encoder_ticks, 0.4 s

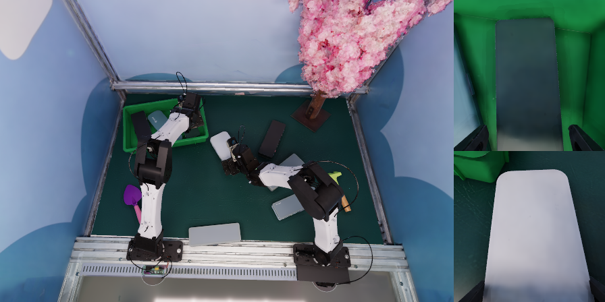R joints 45 117 63 10 9 8, 382 24 25, 62 38 -69, 51 -86 -1, 90. L joints -12 133 106 -36 -18 -31, 546 233 49, 48 20 -85, 38 -92 0, 77. Camera -88 38 989, 46 1 -89, 3 -100 0
2563,3379,2766,2167,2148,2144,90,1906,3563,3257,1634,1848,1695,77

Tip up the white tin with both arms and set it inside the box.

2594,3271,2608,2177,2169,2169,49,1874,3438,3196,1625,1980,1805,38
